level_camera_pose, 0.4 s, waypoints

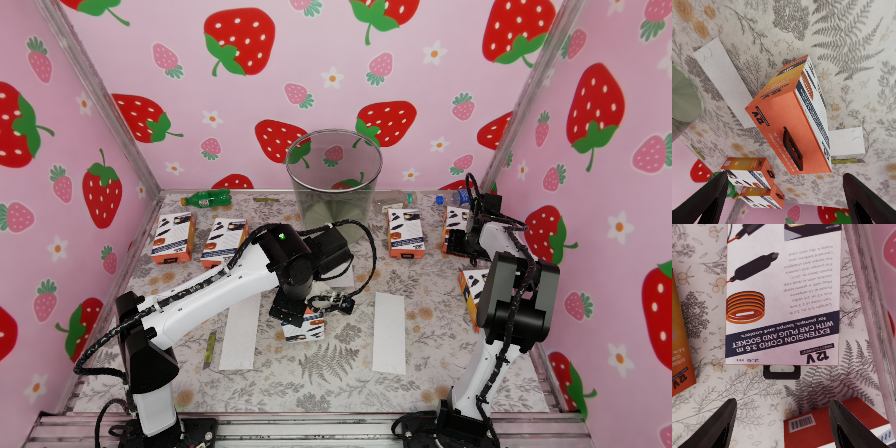R 370 805 564, 10 91 41, 97 0 -25, 72. L -80 674 349, -7 97 24, -34 21 -92, 88. Camera 885, 0 77 63, 100 0 0
R593701391510591541597500475072 L480668337493597524466521408088

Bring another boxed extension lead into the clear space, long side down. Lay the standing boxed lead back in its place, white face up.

L481666339488583555422526443087
